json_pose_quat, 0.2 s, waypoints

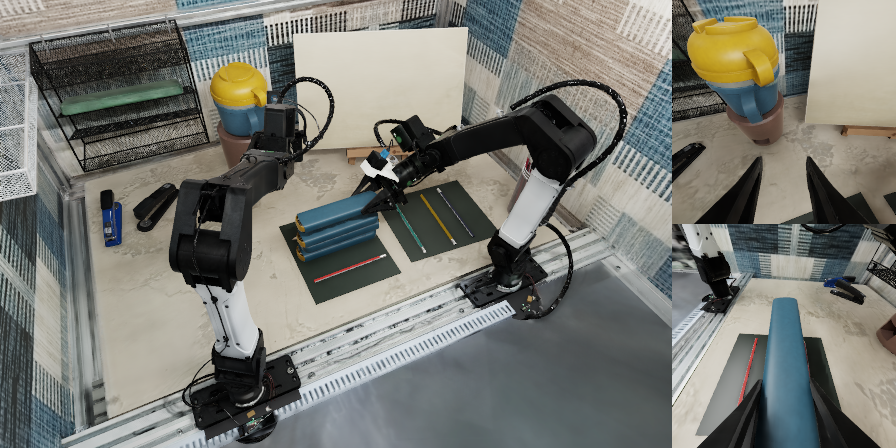R 253 -64 124, 2 91 -41, 100 1 6, 47. L 431 66 218, 87 -25 -42, -29 -96 -4, 45. Camera -382 294 851, 61 -28 -74, -42 -91 0
{"right": {"position": [0.253, -0.064, 0.124], "rotation": [0.365, -0.579, -0.610, -0.400], "gripper": 0.047}, "left": {"position": [0.431, 0.066, 0.218], "rotation": [0.063, 0.833, -0.132, 0.534], "gripper": 0.045}}

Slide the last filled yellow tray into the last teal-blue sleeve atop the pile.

{"right": {"gripper": 0.001}, "left": {"position": [0.468, 0.088, 0.224], "rotation": [0.002, 0.819, -0.019, 0.574]}}
